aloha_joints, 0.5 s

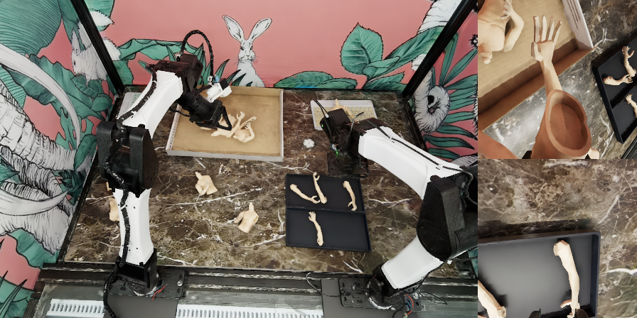R joints 22 96 70 -60 18 23, 308 -239 103, 17 -27 -95, -8 -96 26, 21. L joints -10 121 114 -74 36 11, 412 121 172, 0 -62 -79, -42 -72 56, 29. Camera -119 46 831, 54 3 -84, 5 -100 -1
[-0.171, 2.117, 1.981, -1.283, 0.633, 0.192, 0.32, 0.387, 1.671, 1.220, -1.043, 0.321, 0.401, 0.23]

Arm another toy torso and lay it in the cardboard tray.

[-0.155, 2.206, 2.089, -1.170, 0.525, 0.599, 0.00, 0.185, 1.642, 1.154, -1.089, 0.127, 0.078, 0.22]
